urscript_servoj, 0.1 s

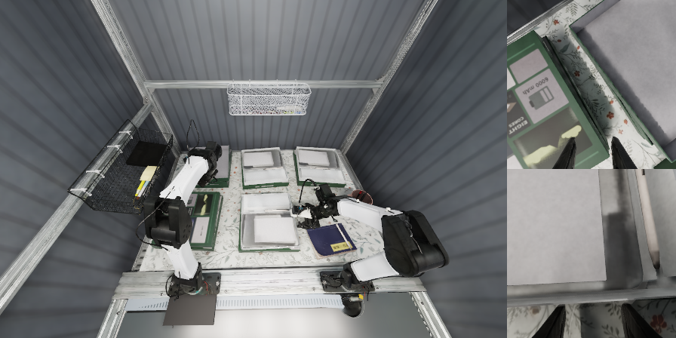R joints 12 90 43 -31 -35 -73, 242 -152 40, 2 60 -80, 100 -2 0, 50. L joints -10 107 97 -69 -25 -64, 401 312 165, 23 39 -89, 84 -54 -2, 29. Camera -46 68 798, 63 0 -78, -1 -100 -1
servoj([0.2056, 1.5776, 0.7438, -0.5431, -0.6047, -1.2822]) # right
rq_move(115) # right
servoj([-0.1659, 1.8717, 1.6886, -1.1979, -0.4428, -1.1204]) # left
rq_move(173) # left

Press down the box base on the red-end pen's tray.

servoj([0.2409, 1.5993, 0.7356, -0.5066, -0.5876, -1.2357]) # right
rq_move(113) # right
servoj([-0.1833, 1.9626, 1.7821, -1.2541, -0.5184, -1.2701]) # left
rq_move(172) # left
